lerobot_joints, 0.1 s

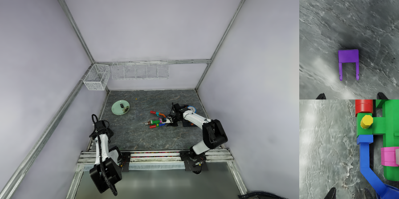R joints 20 91 55 -46 -29 -76, 246 -124 65, -4 51 -86, 99 13 4, 29. L joints 30 51 30 -50 -6 -20, 151 407 59, 22 25 -94, 77 -64 1, 51. Camera -108 38 889, 62 0 -78, -2 -100 -1
{"right_j1.pos": 20.2, "right_j2.pos": 90.7, "right_j3.pos": 55.1, "right_j4.pos": -45.9, "right_j5.pos": -29.1, "right_j6.pos": -76.2, "right_grip.pos": 30, "left_j1.pos": 29.6, "left_j2.pos": 51.5, "left_j3.pos": 30.1, "left_j4.pos": -49.5, "left_j5.pos": -6.4, "left_j6.pos": -20.0, "left_grip.pos": 54}

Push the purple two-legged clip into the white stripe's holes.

{"right_j1.pos": 20.2, "right_j2.pos": 90.7, "right_j3.pos": 55.1, "right_j4.pos": -45.9, "right_j5.pos": -29.1, "right_j6.pos": -76.2, "right_grip.pos": 31, "left_j1.pos": 29.6, "left_j2.pos": 51.6, "left_j3.pos": 30.3, "left_j4.pos": -49.6, "left_j5.pos": -7.5, "left_j6.pos": -20.2, "left_grip.pos": 55}
